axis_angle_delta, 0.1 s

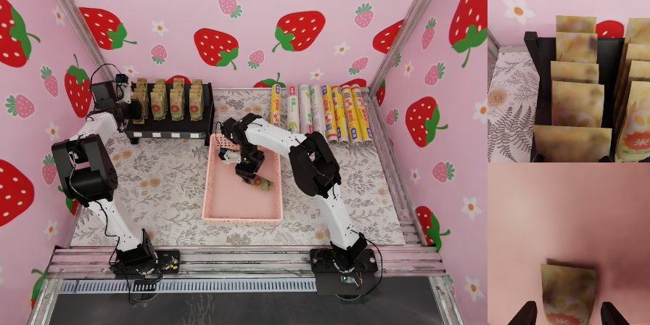R 291 -24 35, -12 -7 -99, 90 -43 -8, 54. L 527 404 149, 79 -3 -61, -5 -100 0, 32. Camera -167 -3 889, 51 1 -86, -1 -100 -1

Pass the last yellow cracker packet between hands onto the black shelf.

right position: -0.2 -0.1 -0.8; rotation: 0.26 -0.28 -0.92 0.5; gripper: 5.3
left position: 0.3 -0.3 -0.2; rotation: 0.61 -0.79 0.04 0.6; gripper: 3.0
